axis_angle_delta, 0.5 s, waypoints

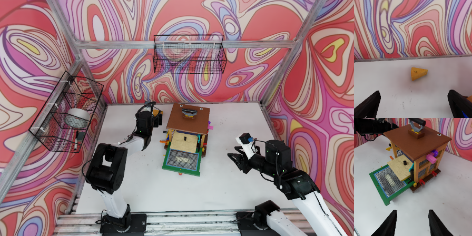R 218 -177 259, 66 55 -51, 63 -78 -2, 43. L 510 207 173, 94 1 -33, -1 -100 -4, 91. Camera -119 63 905, 63 -1 -77, -2 -100 -1

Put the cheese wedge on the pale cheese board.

right position: 0.0 0.0 0.0; rotation: 0.28 -0.95 0.11 0.1; gripper: 4.3
left position: 10.2 -2.1 -13.7; rotation: -0.50 0.28 0.82 5.7; gripper: 9.2
